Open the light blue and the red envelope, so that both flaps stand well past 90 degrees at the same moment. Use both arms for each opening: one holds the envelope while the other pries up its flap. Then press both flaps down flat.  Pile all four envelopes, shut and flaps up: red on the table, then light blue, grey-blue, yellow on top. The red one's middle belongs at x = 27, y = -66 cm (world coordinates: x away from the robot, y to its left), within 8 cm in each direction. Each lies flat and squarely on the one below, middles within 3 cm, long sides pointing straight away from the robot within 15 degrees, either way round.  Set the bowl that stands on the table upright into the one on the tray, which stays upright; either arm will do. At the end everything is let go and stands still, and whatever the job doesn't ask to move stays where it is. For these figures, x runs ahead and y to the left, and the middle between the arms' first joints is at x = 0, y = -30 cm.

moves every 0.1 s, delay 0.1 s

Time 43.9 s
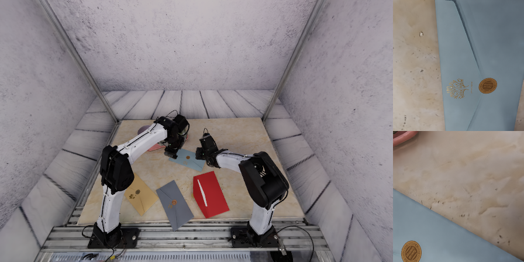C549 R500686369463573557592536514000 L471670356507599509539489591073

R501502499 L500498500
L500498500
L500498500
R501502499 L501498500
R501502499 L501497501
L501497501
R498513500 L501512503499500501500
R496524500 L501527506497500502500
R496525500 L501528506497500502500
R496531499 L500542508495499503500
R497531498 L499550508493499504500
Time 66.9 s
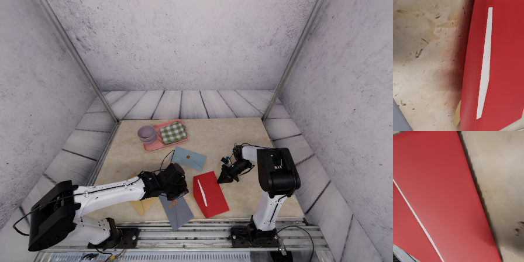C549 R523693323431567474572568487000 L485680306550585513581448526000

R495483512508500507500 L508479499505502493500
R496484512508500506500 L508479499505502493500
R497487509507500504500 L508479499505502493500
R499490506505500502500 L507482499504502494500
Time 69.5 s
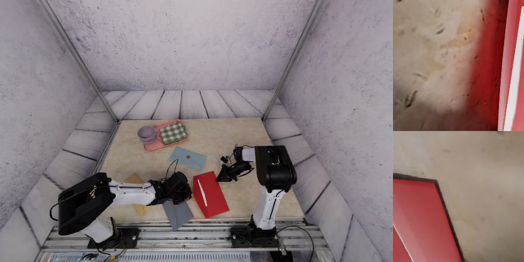C549 R522699328426565481567574493000 L492695307557581514578441519000

R502509494498499498500 L504498505495497513500
R502509494498499497500 L498501503494496515500
R503509495498499497500 L496504501493496517500
R503508495498498497500 L496506500493497516500
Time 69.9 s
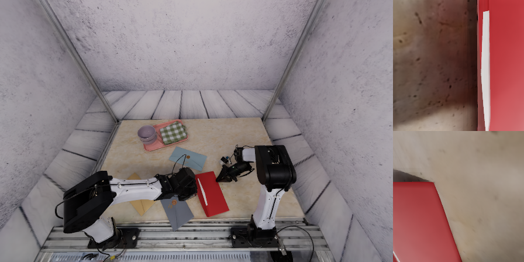C549 R522699328424563481565576492000 L497690308553584513582445519000

R503508495498498497500 L496506501494497515500
R503508495498498496500 L497506502495496512500
R503508495498498496500 L499506502496496510500
R502508495498498496500 L503506503497496508500
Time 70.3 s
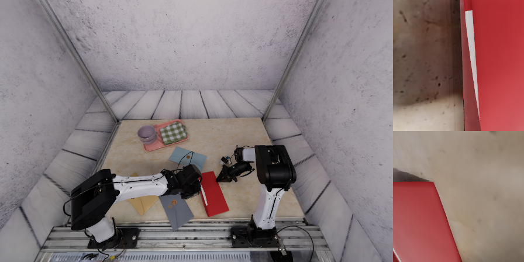C549 R522699328424562482564576492000 L499689309546588510586453521000

R503508495498498496500 L506506505498497507500
R503508495498498496500 L509507507498497506500
R503508495498498496500 L510508508498496505500
R502508495498498496500 L510511508498496505500
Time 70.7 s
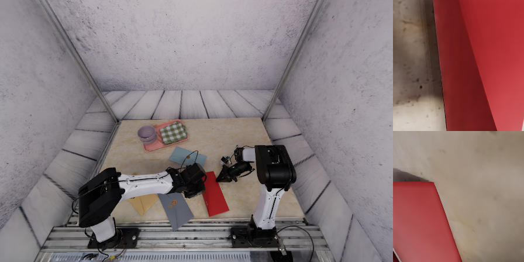C549 R522699328424562482564577492000 L503689310544589509587455521000

R503508495498498495500 L511512507498496505500
R503508495498498495500 L511515507498497505500
R503508495498498495500 L510517507499497505500
R503508495498498495500 L505516506499496504500
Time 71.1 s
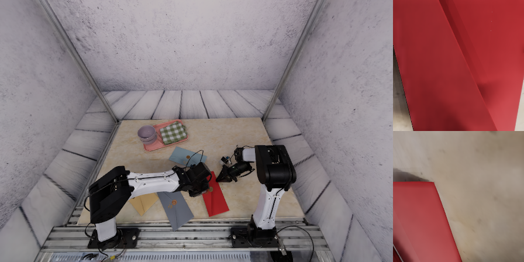C549 R522699328424562482564577492000 L508690311543590509587456521000

R503508495498498495500 L504516505499496504500
R503508495498498495500 L504513506499496503500
R503508495498498495500 L506513507500496503500
R503508495498498495500 L506512507500497502500
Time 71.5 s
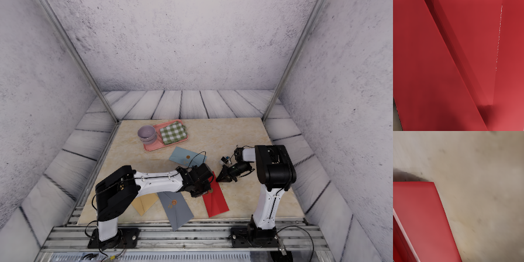C549 R522699328424562482564577492000 L509694311541591508588458522000

R503508495498498495500 L505512507500497502500
R503508495498498495500 L503513506500497502500
R503508495498498495500 L502512506500497502500
R503508495498498495500 L501511505500497502500
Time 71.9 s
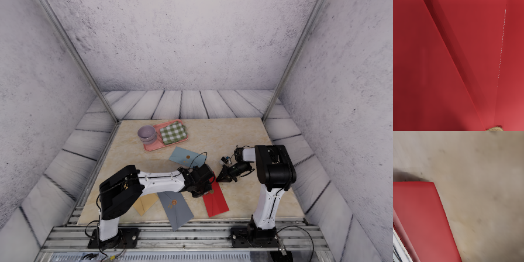C549 R522699328424562482564577492000 L510696312541591508588458522000

R503508495498498495500 L501511505500497502500
R503508495498498495500 L500510505500497502500
R503508495498498495500 L500510504500497502500
R503508495498498495500 L499510504500497502500
